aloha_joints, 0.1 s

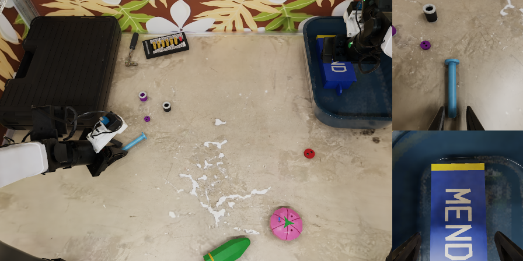R joints -3 140 124 -44 -1 -1, 595 -330 69, 48 -1 -87, -2 -100 0, 92. L joints 10 96 39 -8 39 52, 327 252 23, 41 -57 -71, -80 -61 3, 26. Camera 18 24 703, 47 5 -88, 3 -100 -4
[0.167, 1.671, 0.672, -0.138, 0.680, 0.915, 0.29, -0.050, 2.438, 2.156, -0.763, -0.017, -0.026, 0.99]

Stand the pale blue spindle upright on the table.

[0.146, 1.710, 0.649, -0.029, 0.665, 0.882, 0.29, -0.054, 2.354, 2.160, -0.832, -0.019, -0.029, 0.99]
